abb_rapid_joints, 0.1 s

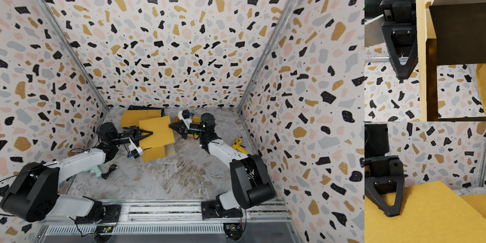R joints 15 88 49 39 -63 2, 334 -57 282, 20 98 -1, 98 -20 -3, 0. L joints -18 86 41 42 62 91, 308 51 253, 19 -98 -1, -1 1 -100, 2. Camera -62 -91 791, 64 -3 -77, -3 -100 2
T_ROB_R: MoveAbsJ [15.4,87.8,49.1,38.6,-62.8,2.5], vmax, fine, tool0;
T_ROB_R: g_MoveTo 0.0;
T_ROB_L: MoveAbsJ [-17.7,86.3,40.8,42.4,62.0,91.4], vmax, fine, tool0;
T_ROB_L: g_MoveTo 1.5;

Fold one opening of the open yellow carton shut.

T_ROB_R: MoveAbsJ [18.4,91.6,43.6,47.9,-57.6,2.4], vmax, fine, tool0;
T_ROB_L: MoveAbsJ [-18.0,86.2,40.8,42.4,62.0,91.4], vmax, fine, tool0;
T_ROB_L: g_MoveTo 0.0;
